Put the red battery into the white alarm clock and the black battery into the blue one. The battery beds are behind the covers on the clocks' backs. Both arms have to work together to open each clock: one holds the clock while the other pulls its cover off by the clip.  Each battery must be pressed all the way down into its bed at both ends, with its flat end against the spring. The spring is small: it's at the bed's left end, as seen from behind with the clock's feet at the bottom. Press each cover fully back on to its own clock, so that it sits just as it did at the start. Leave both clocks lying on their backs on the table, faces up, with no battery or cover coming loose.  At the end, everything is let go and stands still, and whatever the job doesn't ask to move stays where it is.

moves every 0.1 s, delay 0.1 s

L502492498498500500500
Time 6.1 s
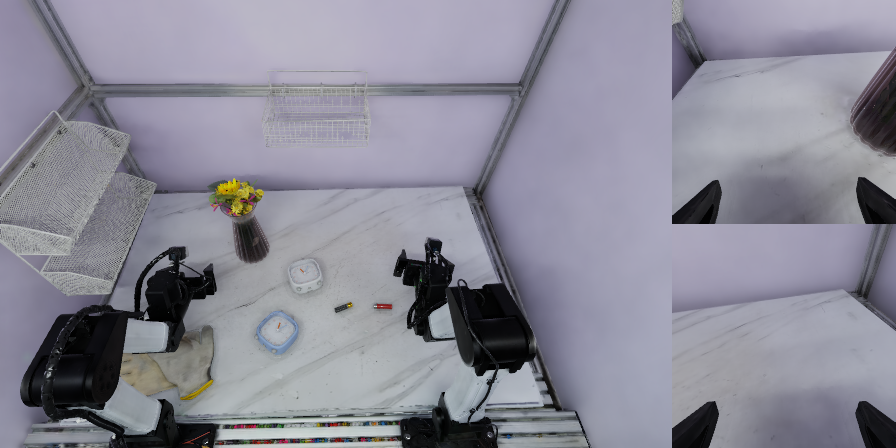C551 R559703391510528596599507487094 L404704382494538592600506504095

L504484497497499499500
L506478495495499499500
L509474497495498498500
L518479492490497497500
L524486485485496496500
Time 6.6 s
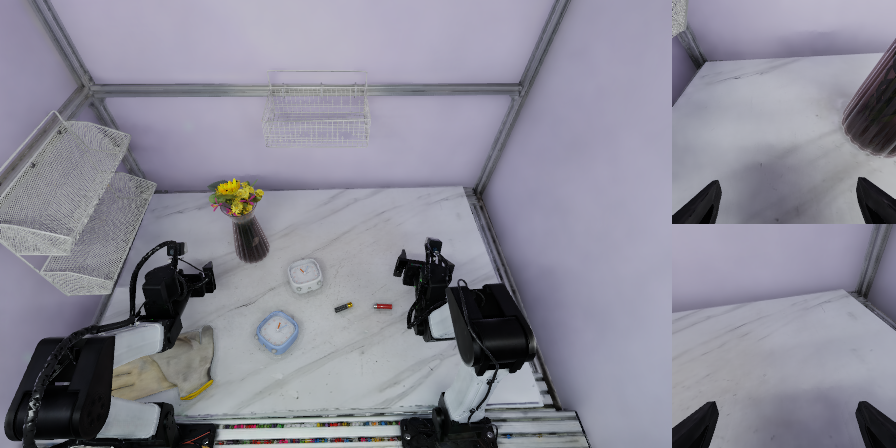C551 R559703391510528596599507487094 L406698380494542591600505504095

L531491479481495495500
L532493476479493495500
L527498476480492496500
L526501475479491496500
L527501474478490496500
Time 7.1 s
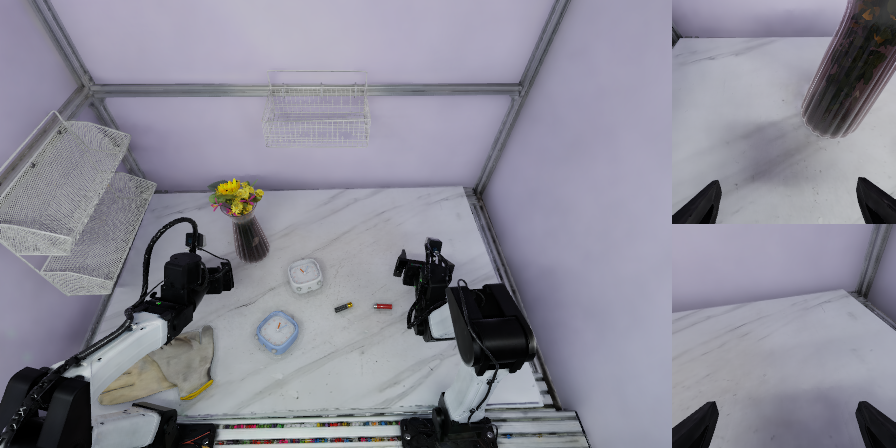C551 R559703391510528596599507487094 L421693375496559581600501504095

L526498478481491497500
L529499480480490497500
L529504480479490498500
L527504481480491498500
L529502482480491498500
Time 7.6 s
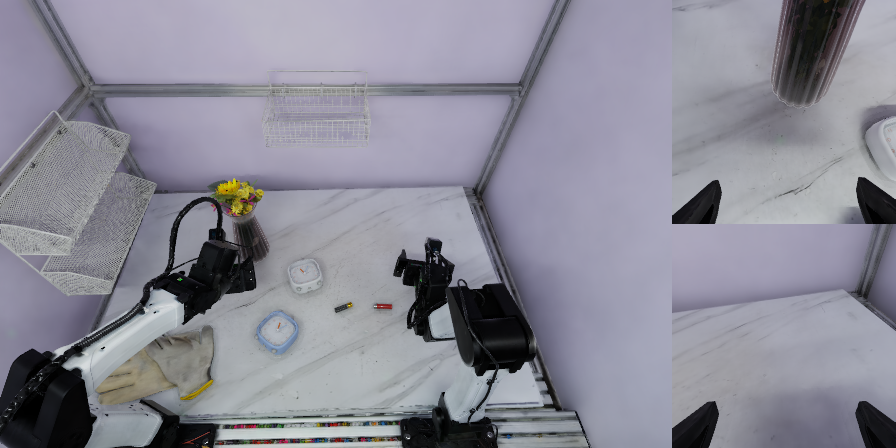C551 R559703391510528596599507487094 L436691369496576565599497510095

L530502483480490498500
L530501485481491498500
L532503486481492498500
L533504485479492497500
L532504487480493497500
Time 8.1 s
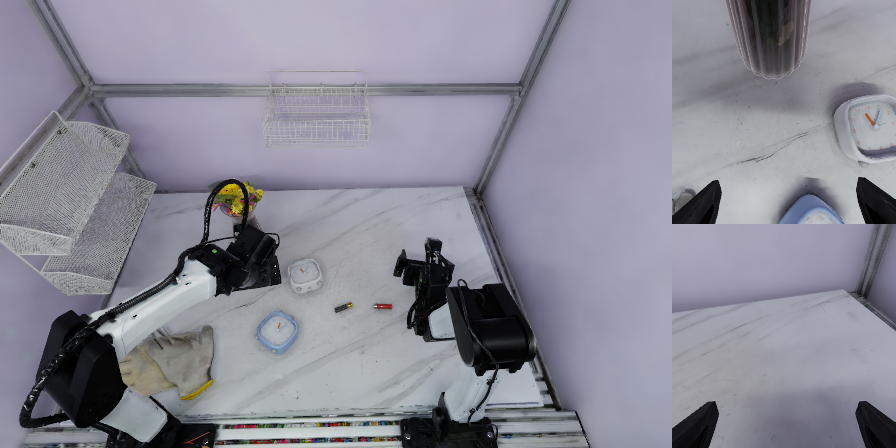C551 R559703391510528596599507487094 L450691367495588547598496518095

L535506488479494497500
L535507488478494497500
L528506489482495498500
L526507488482495499500
L525507488481496499500
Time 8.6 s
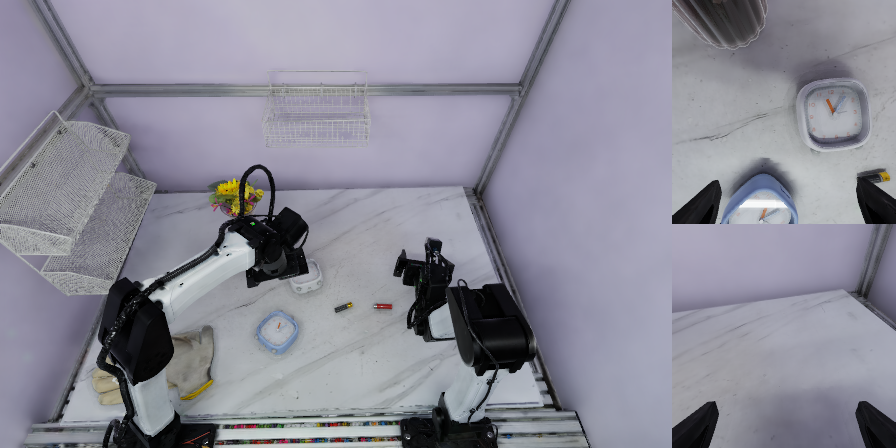C551 R559703391510528596599507487094 L465692368498596529597495524095

L528507493482496499500
L526510492482496499500
L520512489482497500500
L516511488483497501500
L513511489484497501500
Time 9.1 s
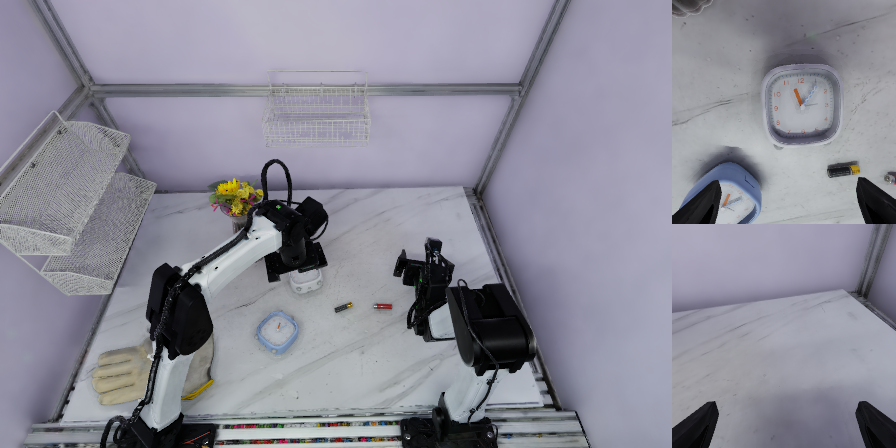C551 R559703391510528596599507487094 L477695371502599513595494529095

L511513489485498501500
L507515487486498501500
L504515487487498502500
L501513488489498502500
L500509490491498502500
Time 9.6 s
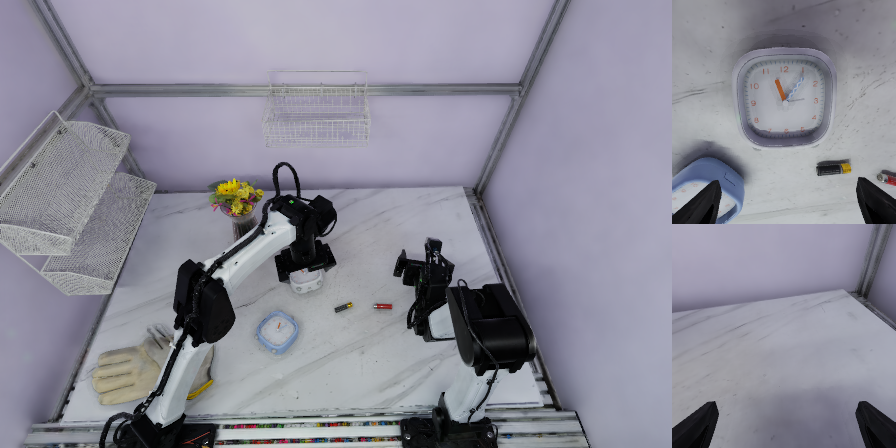C551 R559703391510528596599507487094 L482699371504600502595496531095

L498509490493499502500
L497509491494499503500
L496511491495499503500
L496514492495499503500
L496514492495499503500
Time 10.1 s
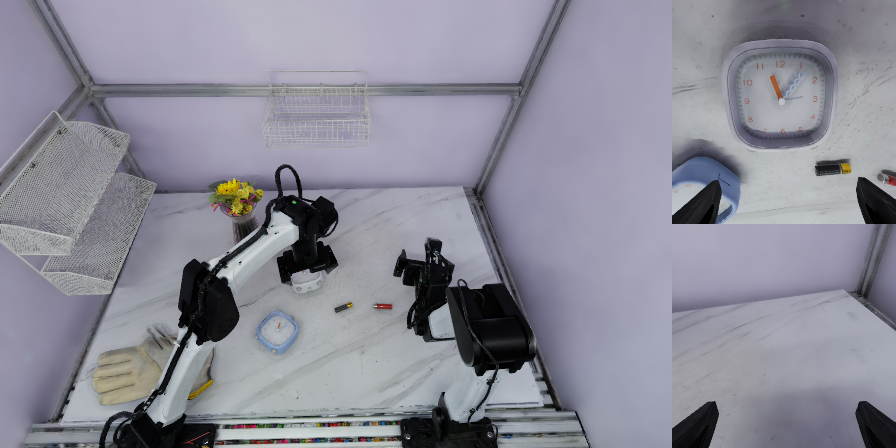C551 R559703391510528596599507487094 L483701371504600499595496532095

L497509493496499502500
L497506493497499502500
L496506492496499503500
L496504492496499503500
L496502493497499502500
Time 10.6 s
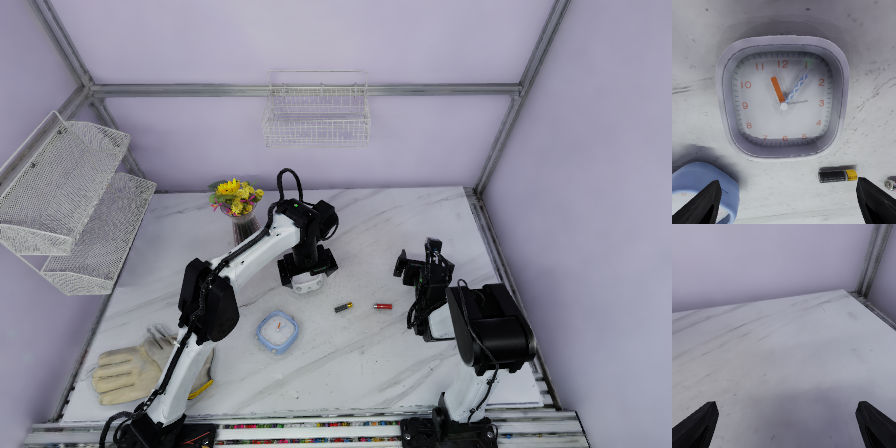C551 R559703391510528596599507487094 L483704370504600498595497532095

L496502493497499502500
L497502494497499502500
L497501495
L498501496
hold
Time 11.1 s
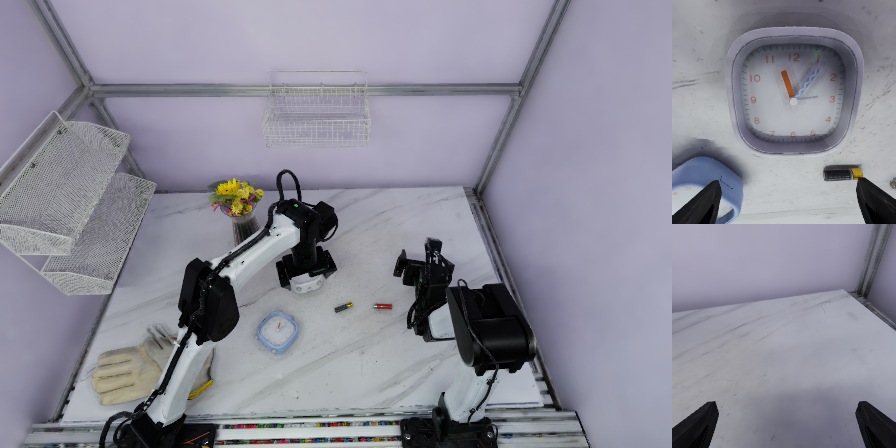C551 R559703391510528596599507487094 L482704369502600495594499533095

hold
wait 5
L503506502499501499500
L505510503497501499500
L504519506
L502522508
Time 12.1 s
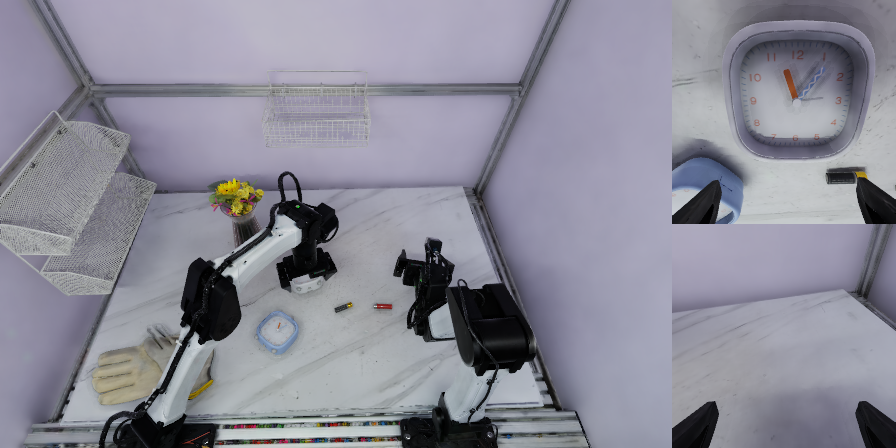C551 R559703391510528596599507487094 L482707369502600493594501533095

L499515507
L497514509
L497515511
L495517512
L495514511
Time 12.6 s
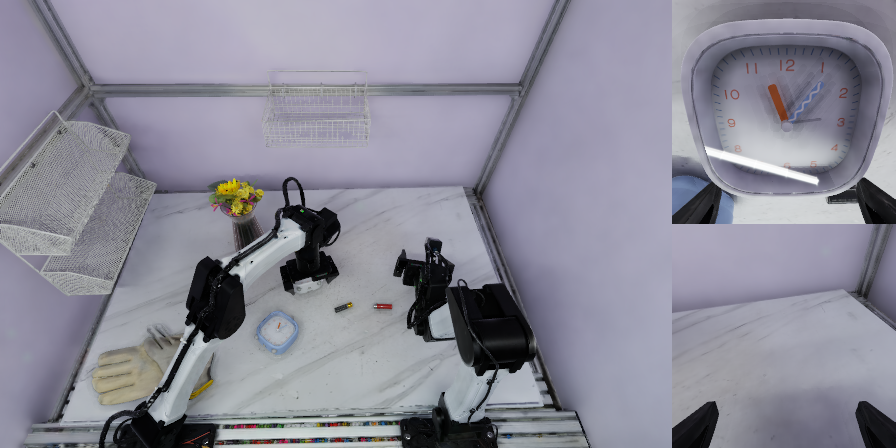C551 R559703391510528596599507487094 L483712370502600492594501533095

L494512510
L495509509
L495509510
L494510510
L494510511
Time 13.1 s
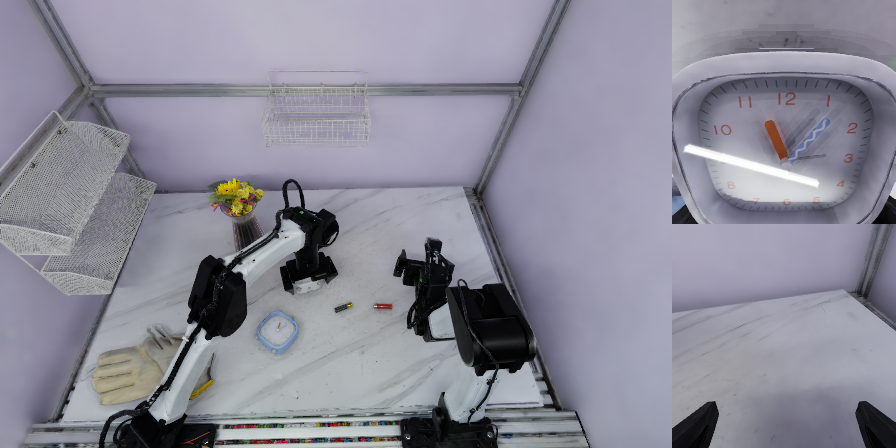C551 R559703391510528596599507487094 L483716372502600492594501533095

L495509511
L496505509
L497502508
L498500507
L498499506
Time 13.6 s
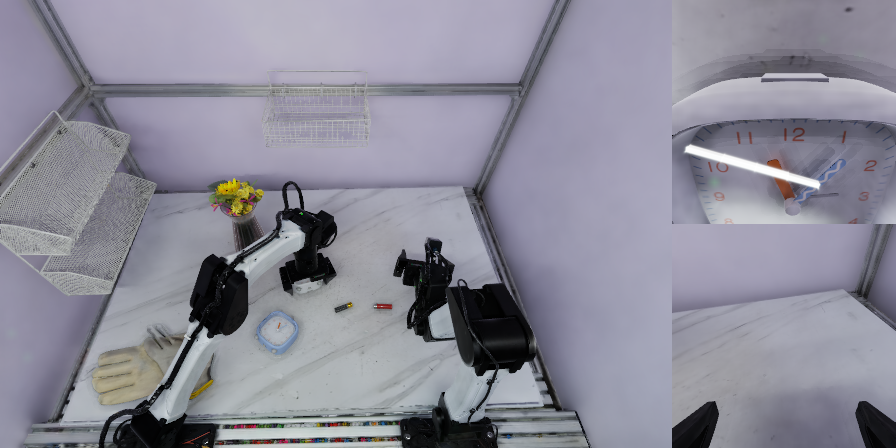C551 R559703391510528596599507487094 L482719373502600491594502533095

L497499506
L497499505
L498499504
hold
hold
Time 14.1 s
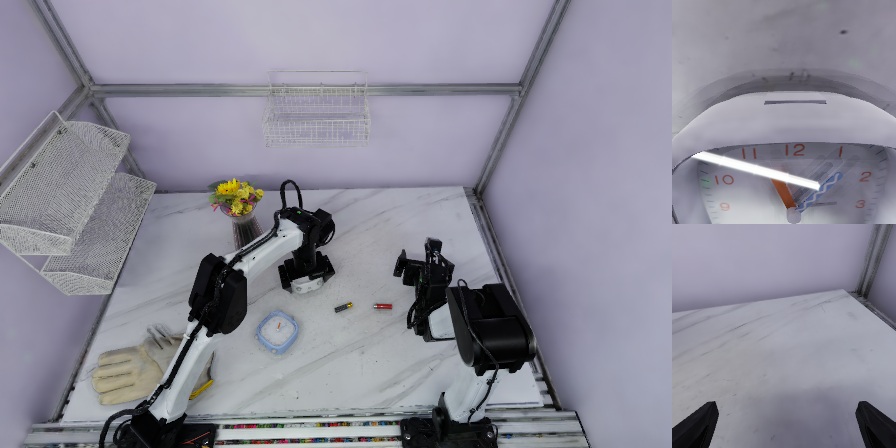C551 R559703391510528596599507487094 L481719375502600492595500533095

hold
hold
L501499500500500500460
L501499499500500500460
L501499500501500500460
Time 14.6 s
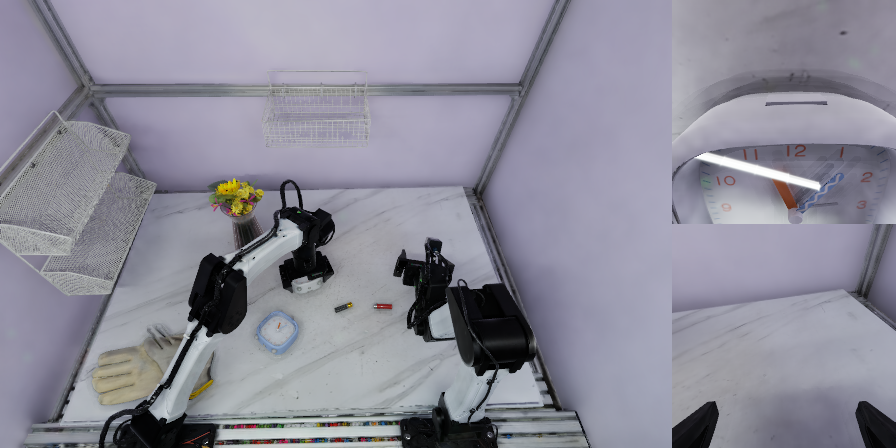C551 R559703391510528596599507487094 L481719375502600492595500532090

L501499500501499500460
L500499500500499500460
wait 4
L500492500
L499485501
L499478501
L499475501
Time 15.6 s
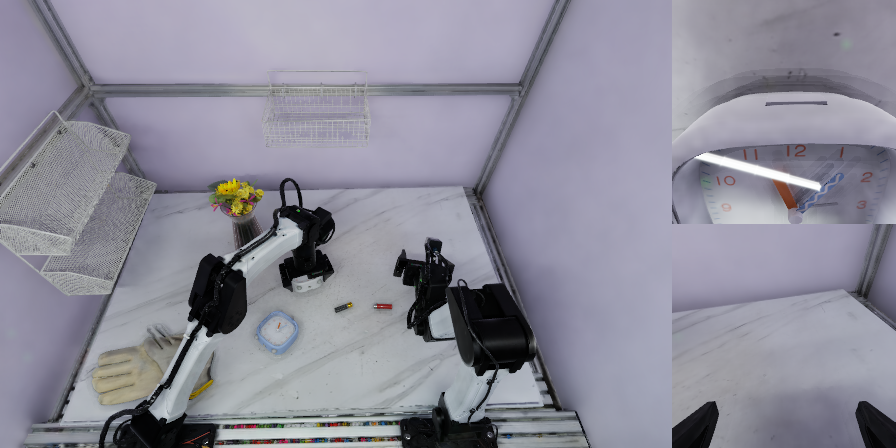C551 R559703391510528596599507487094 L481716375503600493595499532090

L498481498501501499490
L496487495503503498490
L495489493505504497490
L499477498509505494490
L505463505516506489490
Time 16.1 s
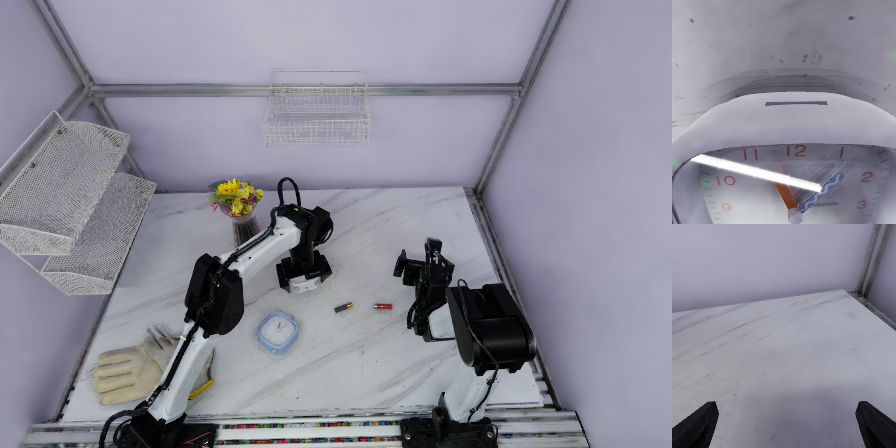C551 R559703391510528596599507487094 L479715372502600491595501531090

L507459506518507487490
L505461502518508487490
L506464503519509487490
L506465501521510486490
L506464499522511485490
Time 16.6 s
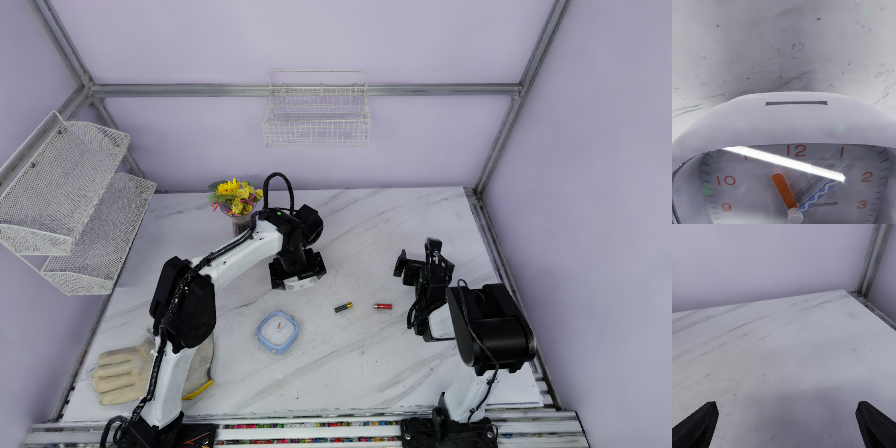C551 R559703391510528596599507487094 L477706370512599505596487524090

L508459497525512483490
L510455497527513481490
R497492497499499501500 L512454497528514481490
R494484494498498503500 L514453496528514481490
R492479492497496504495 L515454496528515481490
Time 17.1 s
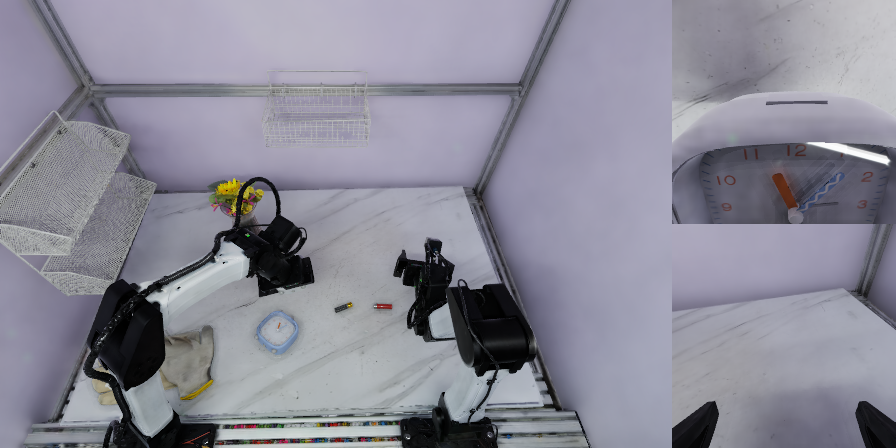C551 R559702390510529595599507487094 L474697363528593523595469509090

R490478491497495506495 L514454494528515481490
R487485490494494507493 L513454493529515481490
R485489489491493508495 L513452493529515480490
R481484487490492510491 L514450492530515480490
R477477486490490512493 L514449492530515480490
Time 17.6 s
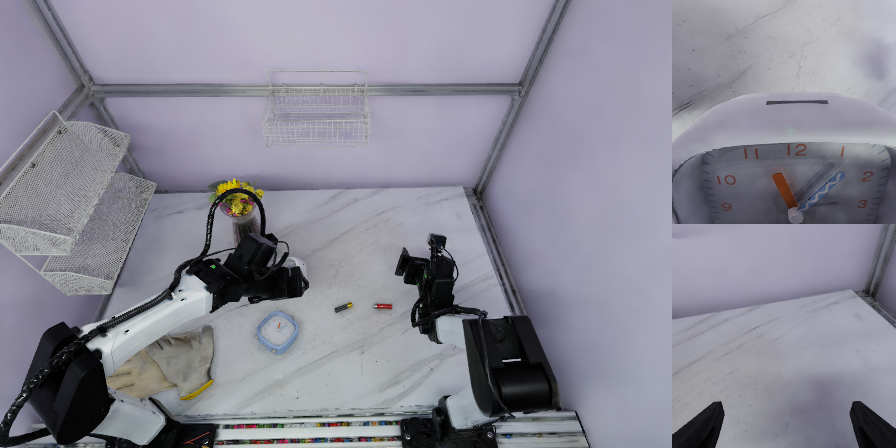C551 R556694386503532595599513492084 L473688356548579538588453487090

R472474482489488514488 L513449491530514480490
R468476478487487515491 L513449491529514481490
R472485480487489512495 L512454495525511484490
R471486478486488512490 L512454495525511484490
R470485476485488513490 L510454493525511484490
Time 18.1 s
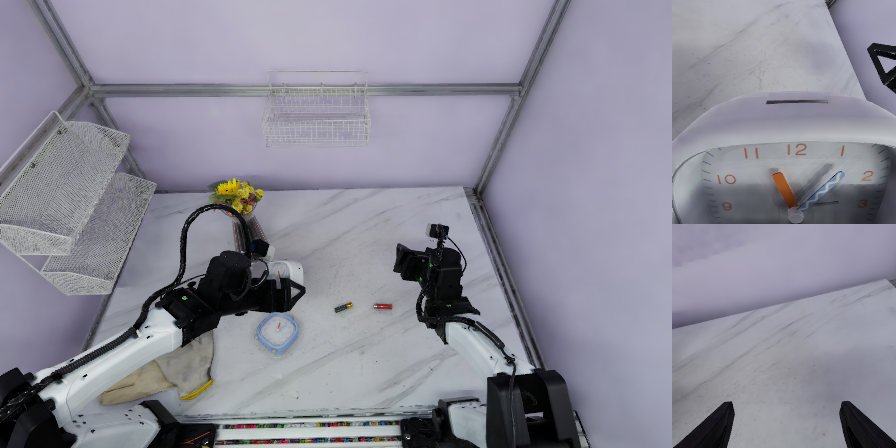C551 R548682381486539591596528503069 L474679351565560547576445465090

R473483478487489512495 L508458492523510485490
R471477476488488513491 L507454491524511484490
R471476474487488514491 L507451491526511483490
R474479475488489513495 L507455491524510485490
R472475473488488514490 L506453490525510484490
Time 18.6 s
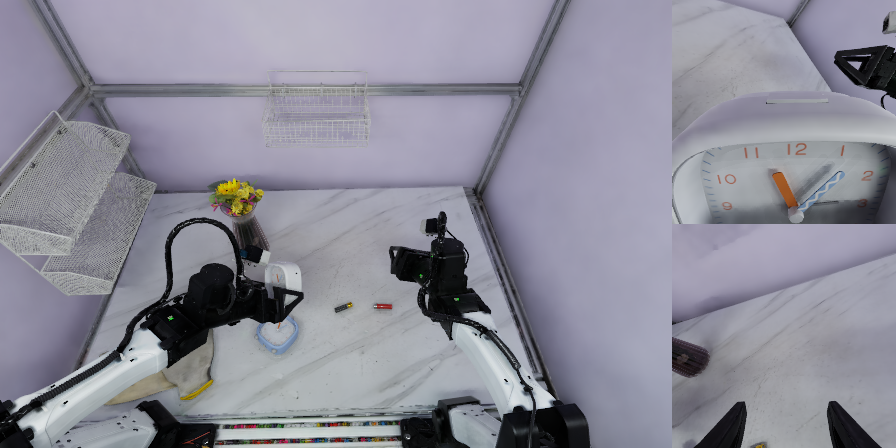C551 R539674374469547582590542510054 L475673345576544548565443449090

R471474471488487514490 L505451488526510484490
R473476474489488513494 L504454489525509485490
R472473472489488513491 L503451487526510484490
R472472469488487514491 L503449486527510483490
R475474471490489513495 L502453486525509485490
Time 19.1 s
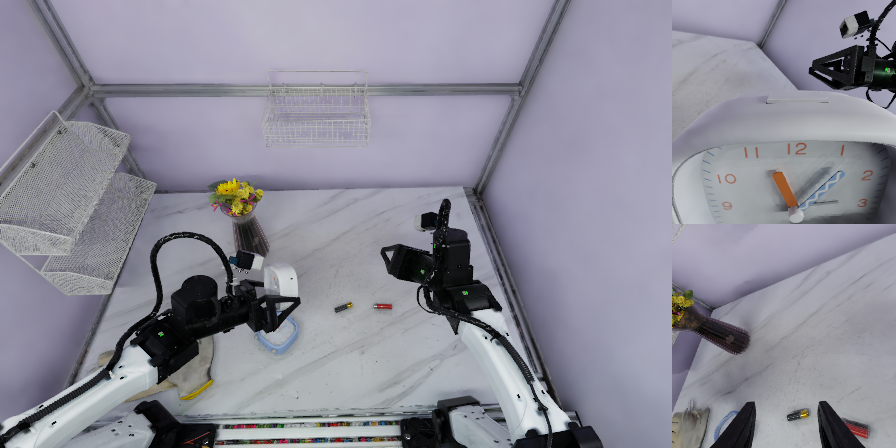C551 R530666366451551571581557515039 L475666341585526546553445435090

R475471470490488514490 L501451484526510484490
R473470467489487514491 L501449482527510483490
R476471471490488513495 L500453483525509485490
R475469469490488514490 L500452481526510484490
R475470467488487514490 L499450479528510483490
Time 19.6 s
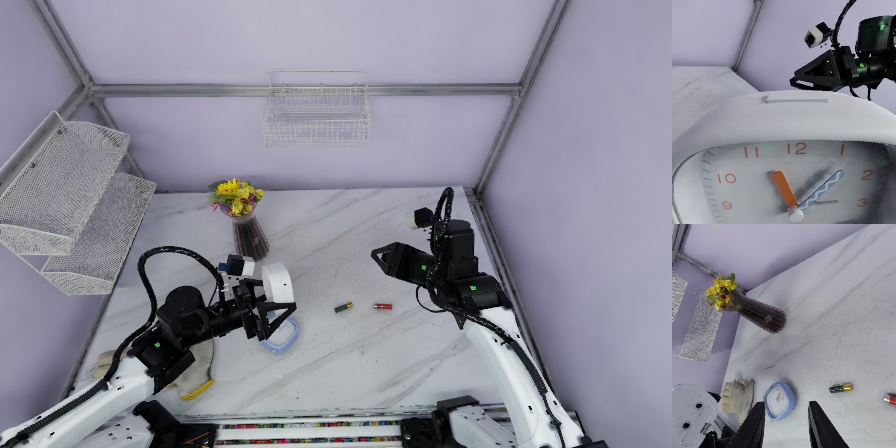C551 R522657359436549559570569518028 L476660337590510542541450424090

R477473469489488513495 L498454480526509484490
R477469467490488513492 L498452478526509484490
R476469466489487514492 L497450477527509483490
R479472468490488513495 L496455479525508485490
R479468467490488514500 L496458478524508484490
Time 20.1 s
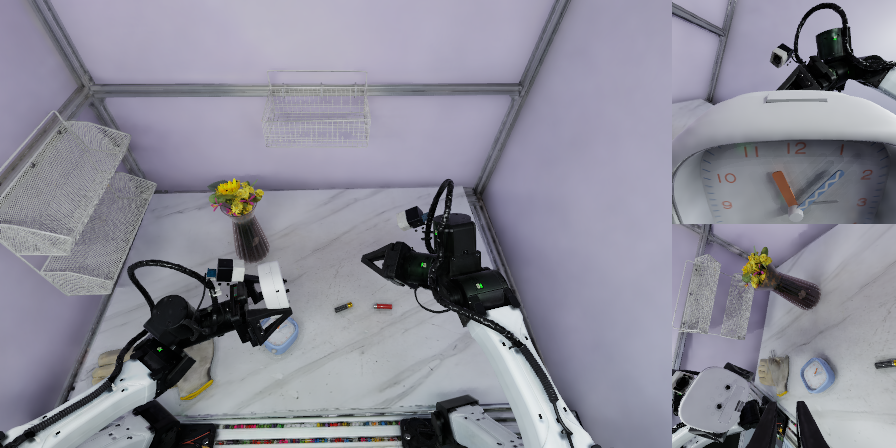C551 R513646349421544543555582517011 L477650332594489531525463411090

R479468465489487514500 L497458477524509484490
R481469468490488513500 L496460478523508485490
R481466466490487514500 L496459477523508485490
R481465464489487514500 L496458475524508484490
R483468466490488513500 L496462477522507485490
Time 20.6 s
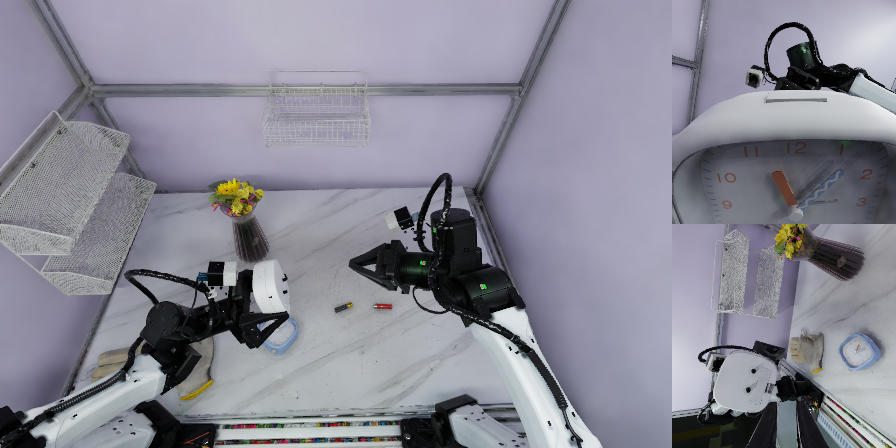C551 R507638341411536530541590514011 L477643329595475521514475404090

R482466464491488514500 L497463479521507486490
R481464463491488515500 L498461479521507486490
R482466468493489514500 L498463480519506487490
R479472472493489514500 L500459481517505488490
R478480478493490513500 L501459482515504489490
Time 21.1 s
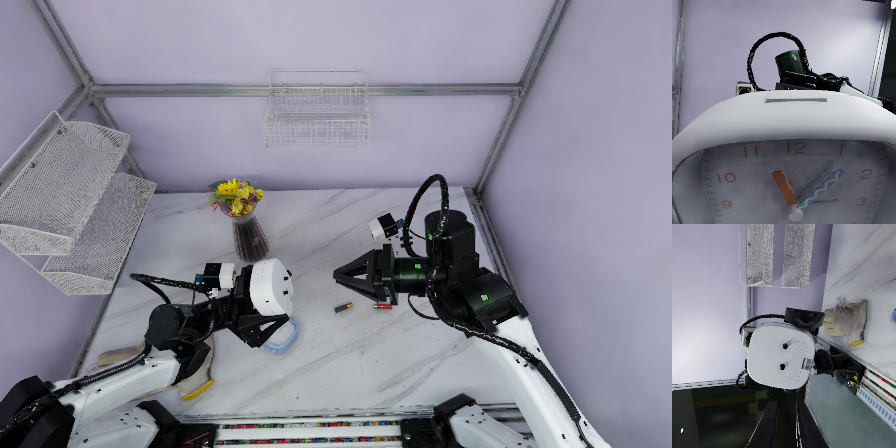C551 R499627328403523511524597505011 L479637326593463509505488401090

R477485481493490512500 L502461485513503490490
R482486485494493510500 L502468489511502492490
R485488491498496508500 L499476492508500493490
R487492494500498506500 L498480493507500494490
R489496498501500504500 L497482493507499494490
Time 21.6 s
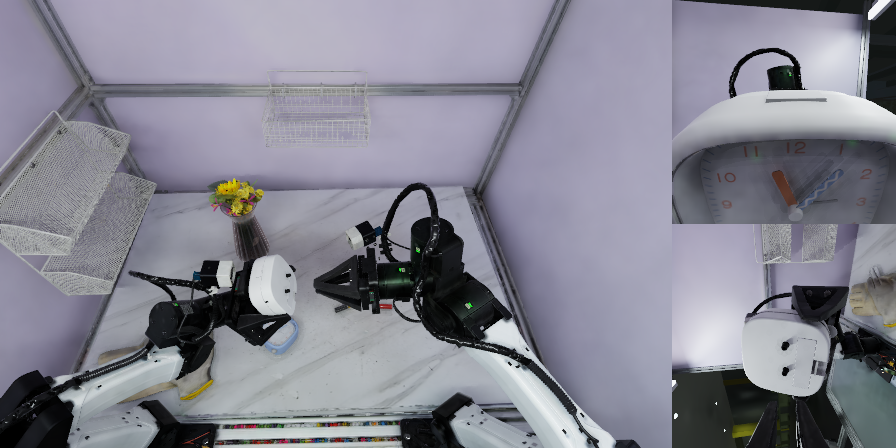C551 R491625322401513500513599498011 L481631324591459503500494400090

R490498500 L496482493507499494490
R491499502 L496482494507499494490
R490501503 L496482494507499494490
R490503503 L496483495506499495490
R492503503 L497488496505499496490
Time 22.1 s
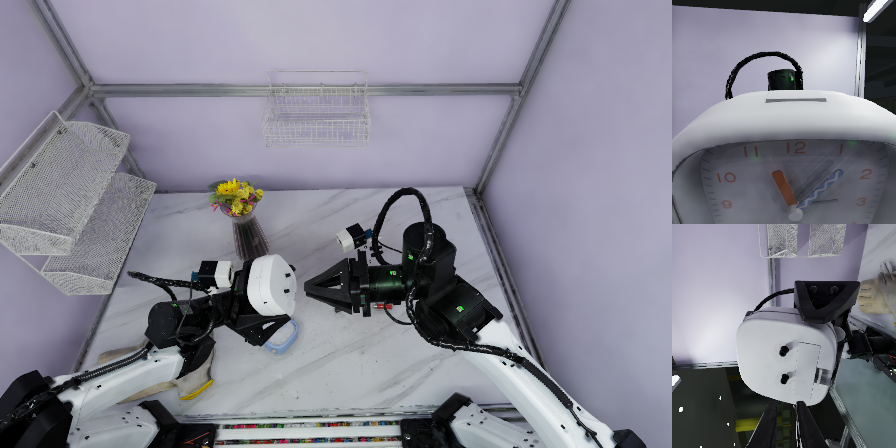C551 R487624321401510498510599499011 L481629323590457501500497400090

R495502503 L497493498503499498490
R497500503 L498497498
R498500502 L499498499
R498500502
R499500501
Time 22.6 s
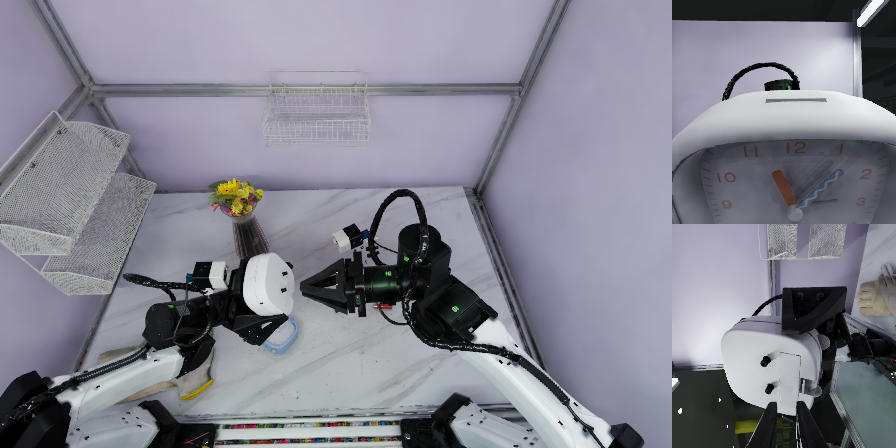C551 R486625321401510499510599499011 L480626322589454500501501400090

R499500501
hold
hold
L501502501
hold
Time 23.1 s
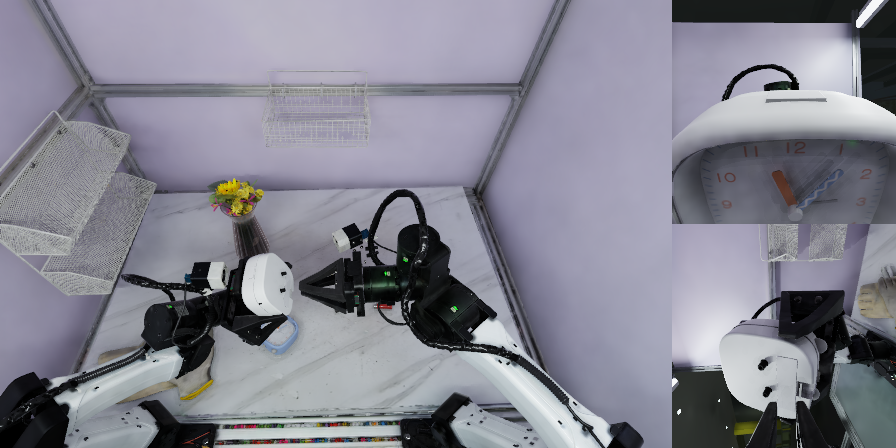C551 R485625322400510500510600499011 L480626322589454500501501400090

hold
R498503500
R496505499499500499500
R494506499
R494506499499500499500
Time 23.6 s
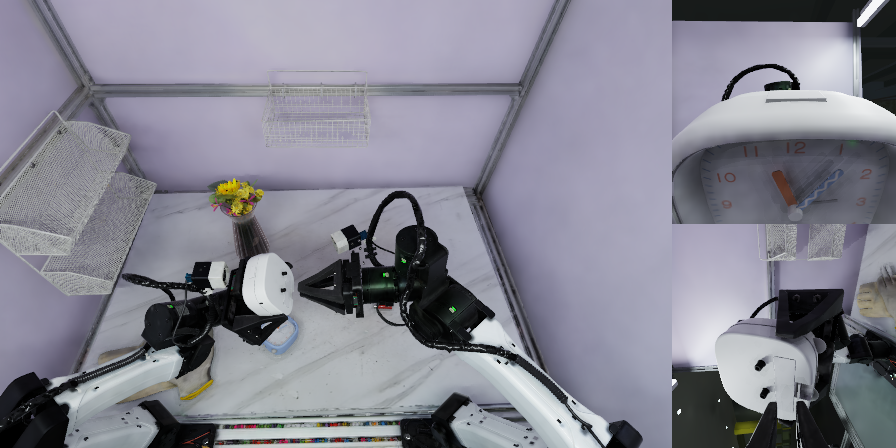C551 R485626321401510499510599499011 L480626322589454500501501400090

R494505500499501499500
R496503501
R498501502
hold
hold
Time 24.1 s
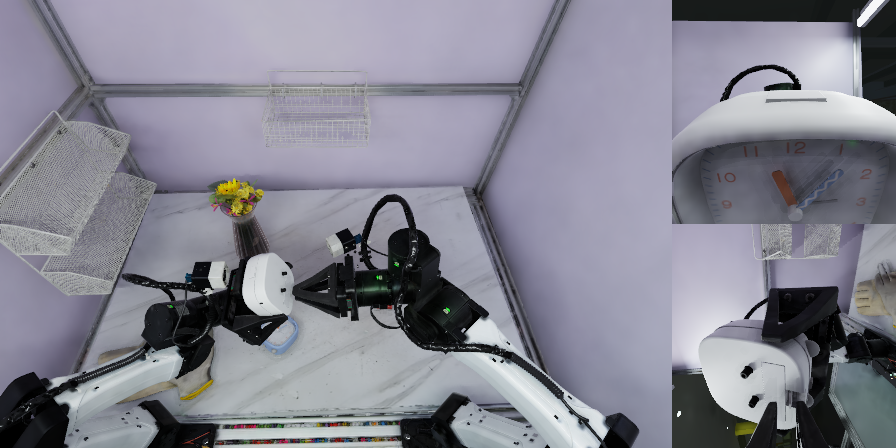C551 R483628321401511499511599498011 L480626322589454500501501400090

hold
hold
R498501501
R495503501499499500500
R495503501
R496502500
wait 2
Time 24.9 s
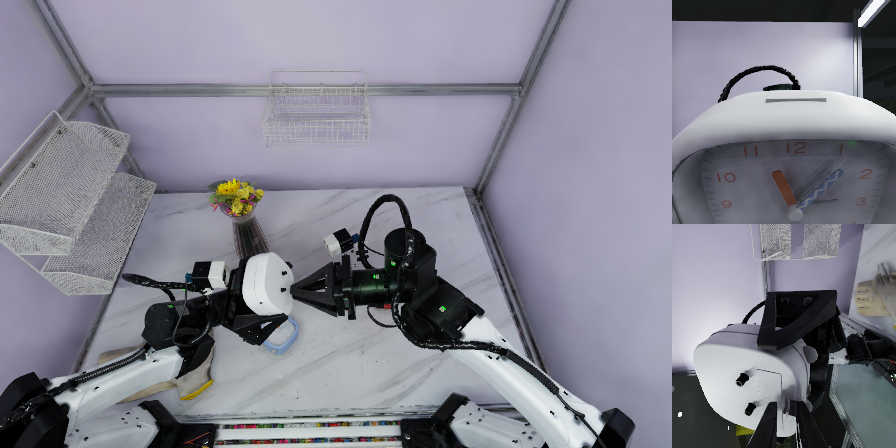C551 R482628321401511499511599497011 L480626322589454501501501400090

hold
hold
R500500500500500500495
R500500500500500500495
R500500500500500500495
hold
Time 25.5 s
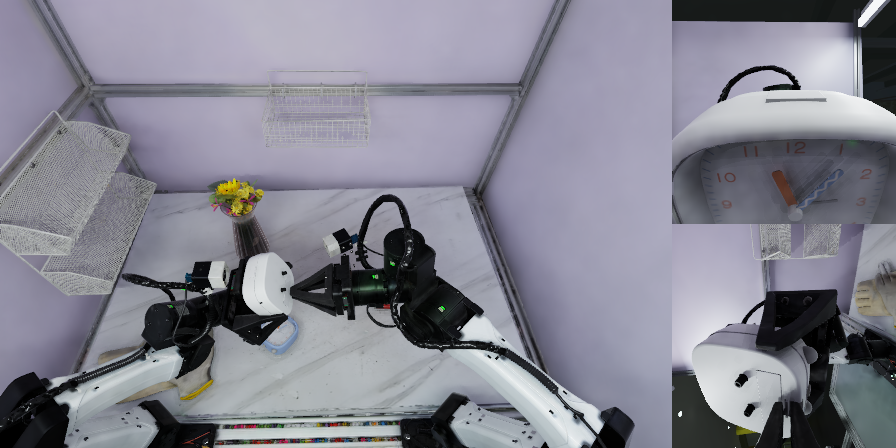C551 R481628321401511499511599497003 L480626322589454501501501400090

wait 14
R506498500
R512495500
R517493500
R522490499
R522502500503498493500 L499498499
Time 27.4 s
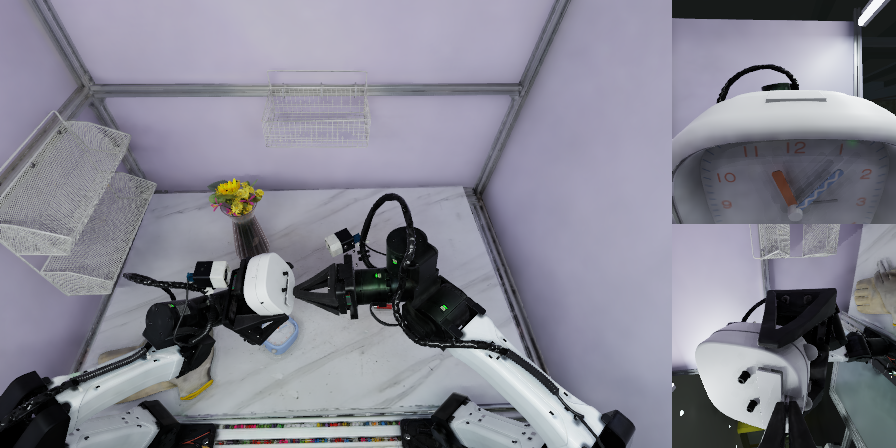C551 R483628322401512498512599496001 L481627322589455500500500400090

R519516500506495485500 L499498499
R511530497507491480500 L499498500
R505544496507490477500 L499497500
R503540494504491482500 L499498500
R504541495505492481500 L499498500
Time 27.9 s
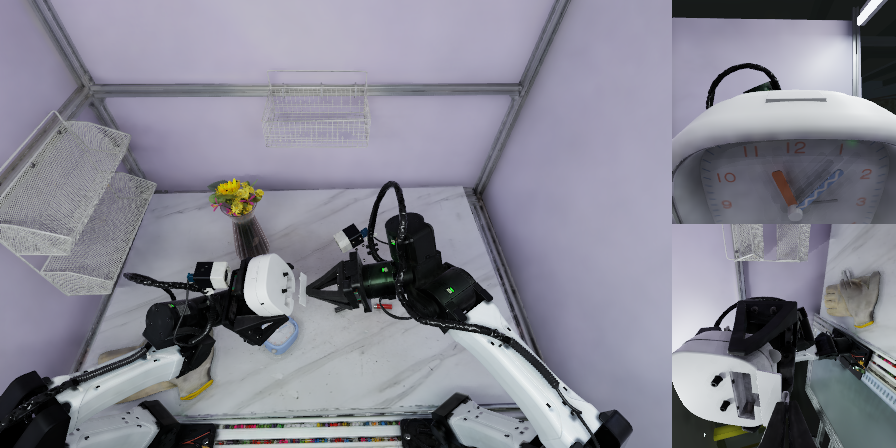C551 R488636325404529497529596502001 L481627322589455500500501400090

R504538496508492481500 L499498501
R503527497508493485500 L499498501
R505532498508493483500 L499498501
R506536499508493481500 L499498501
R505528499507494485500
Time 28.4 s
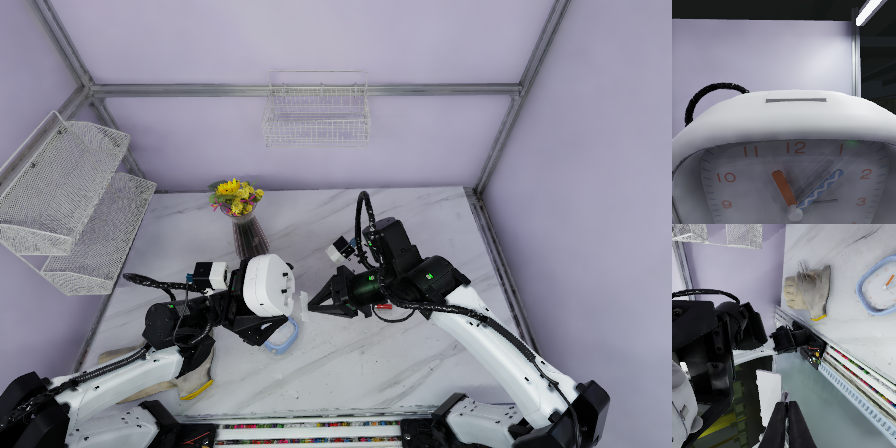C551 R488650325412547492547588508001 L481626322589455499500501400090

R507532500506493483500
R509536501507493482500
R507529500506494485500
R509532500506493483500
R511536500506493481500
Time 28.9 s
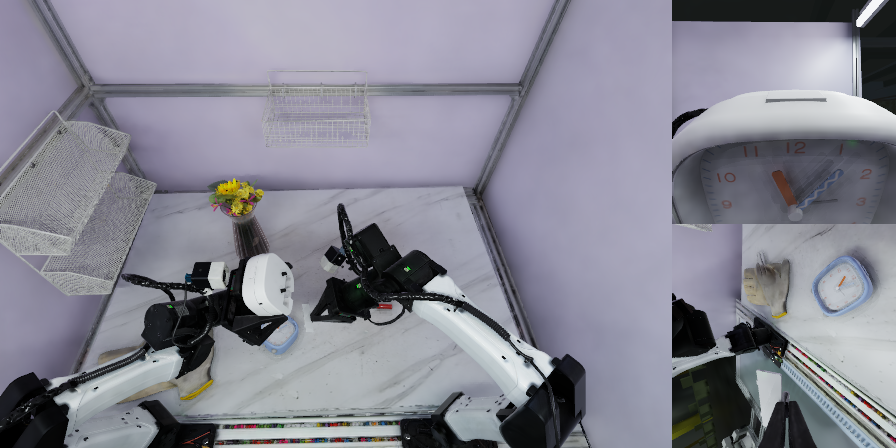C551 R488664326426566490564574519001 L480626322589454500501501400090

R511531499505494483500
R513535500505494482500
R516538500505493480500
R514534499503494483500
R517540498503494480500
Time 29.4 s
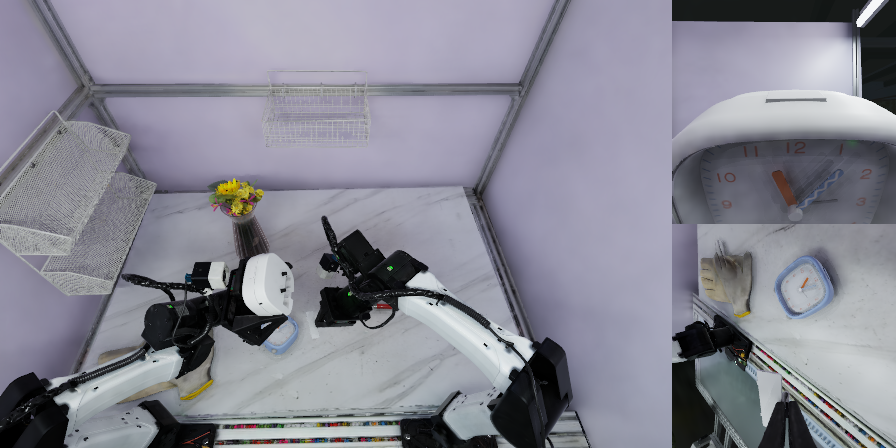C551 R491676328441580492576558529001 L480626322589454500501501400090

R520542498504493479500
R517534497503494482500
R520537498503494480500
R522540499503494478500
R520533498502494482500
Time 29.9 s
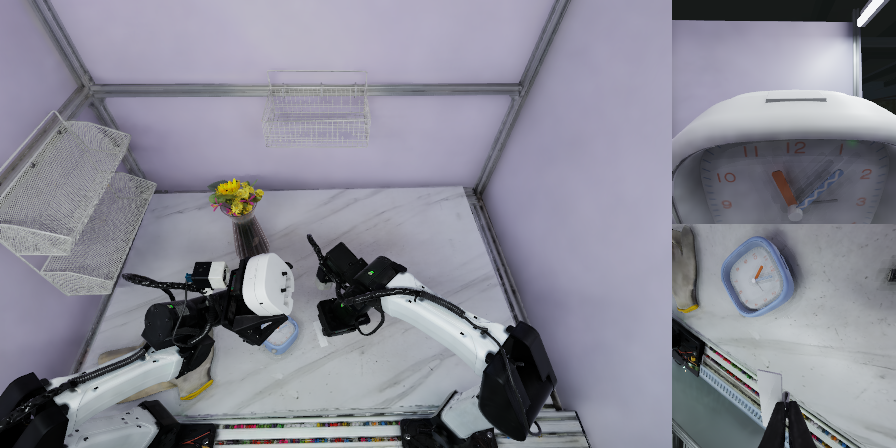C551 R494689328459591495584540537001 L480626322589454500501501400090

R521537498503494480500
R522538499504493479500
R519531499503494482500
R519533500503494482500
R519530501504495483500
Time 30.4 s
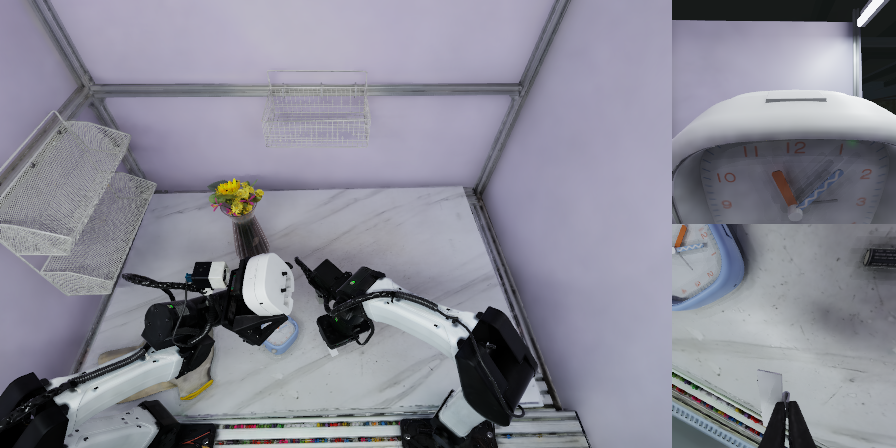C551 R500702328480598497588519544001 L480626322589454500501501400090

R518531500504494482500
R516529499502495485500
R513524499501497489500
R512519499500498492500
R510515498500498493500
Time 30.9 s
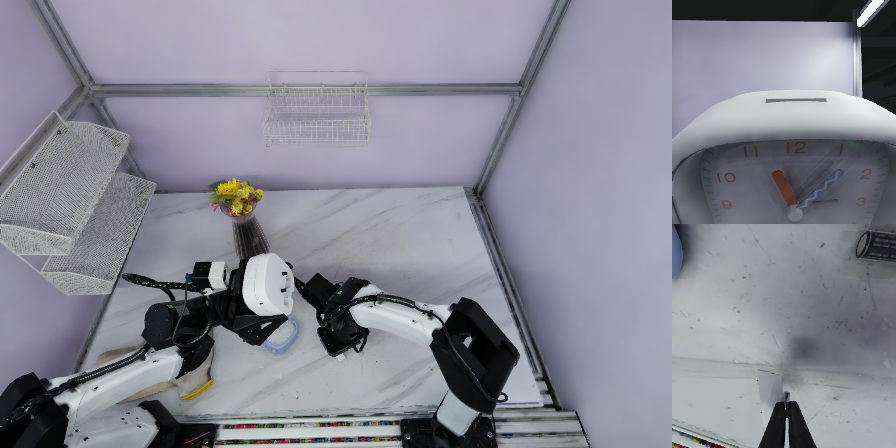C551 R503713329494600501587504548001 L480626322589454500501501400090

R508514497499498494500
R508513496498498494500
R509513495498499495500
R509513495498499495500
R509511494497499495500
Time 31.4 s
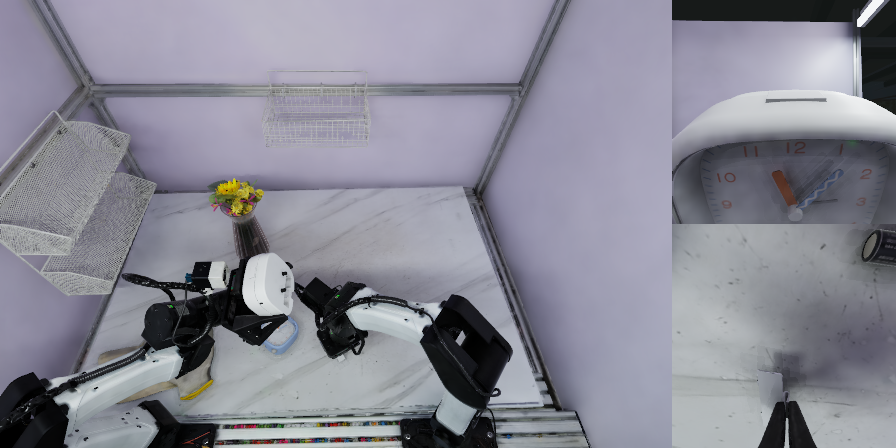C551 R503717330496600503587502549001 L480626322589454500501501400090

R508508494497499496500
R508506494497499496500
R509505494497499496500
R509504494497499495500
R509504493497499495500
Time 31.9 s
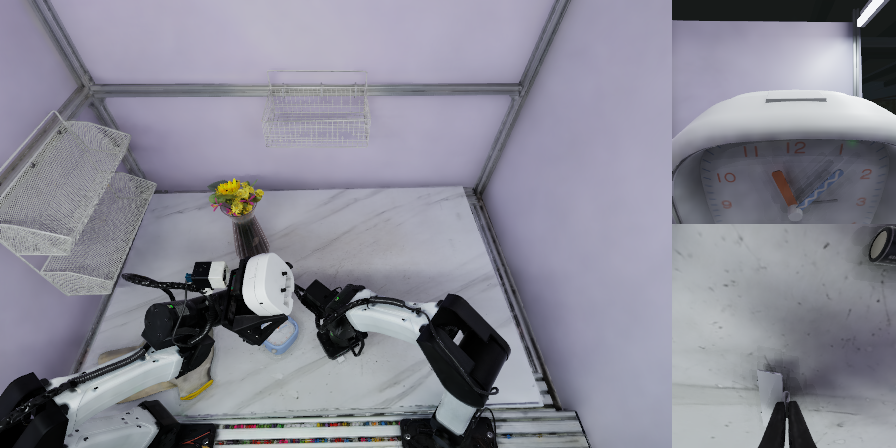C551 R503718330496600504587502549001 L480626322589454500501501400090

R508503494497499496500
R508502494497499496500
R506501496498499497500
R504501497
R502500499
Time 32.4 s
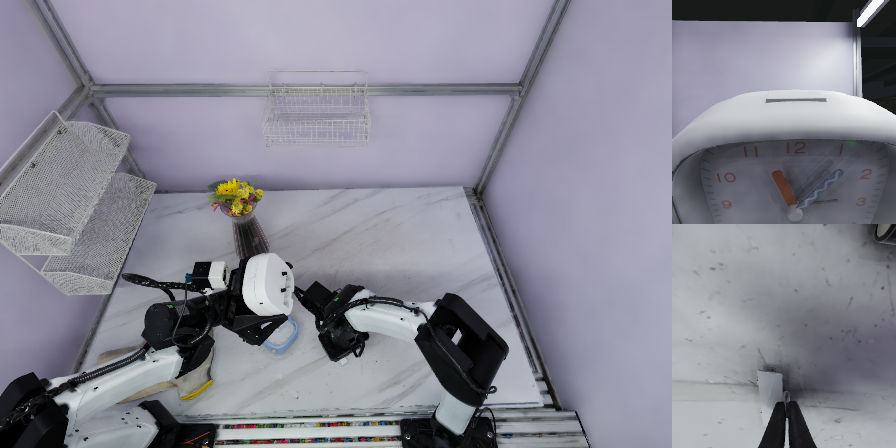C551 R504719329499600501587500550001 L480626322589454500501501400090

hold
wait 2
R499501500
R499503500
R499503500
R499502501
